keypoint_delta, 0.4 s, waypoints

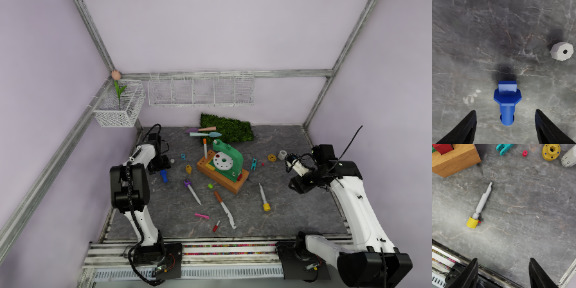R 336 688 342, -18 94 29, 86 0 52, 53. L -297 824 487, -7 99 13, 92 1 40, 62. Camera 888, 0 78 63, 100 0 0

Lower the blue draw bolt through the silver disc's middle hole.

R500500500504500502496500498 L502511507506499502499500497
